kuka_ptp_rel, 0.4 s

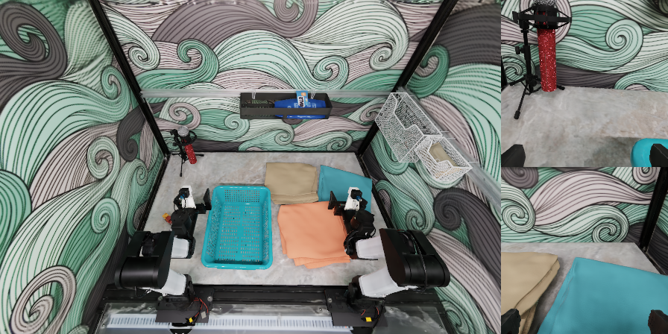R joints -3 89 12 73 1 -1, 369 -326 140, 99 -7 -8, -7 -100 3, 94. L joints 1 87 12 73 2 -5, 367 301 155, 100 -3 -4, -3 -100 9, 94. Camera -105 63 881, 64 1 -77, 1 -100 -1

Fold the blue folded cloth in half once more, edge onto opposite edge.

R: PTP_REL {A1 -3.72, A2 -3.06, A3 4.38, A4 -13.76, A5 -0.73, A6 -1.61}
R: GRIP(36.3)
